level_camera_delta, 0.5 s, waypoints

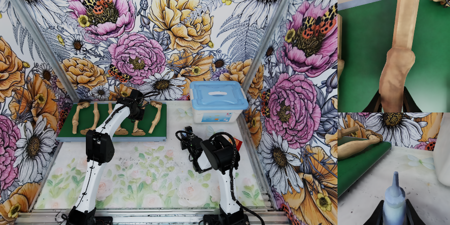R 90 860 562, -33 22 92, 94 -1 34, 29. L -196 822 661, 1 91 40, 98 7 -18, 28. Camera 901, 0 76 65, 100 0 0

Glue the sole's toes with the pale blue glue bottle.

R500500500500500500497 L492513511503497504472
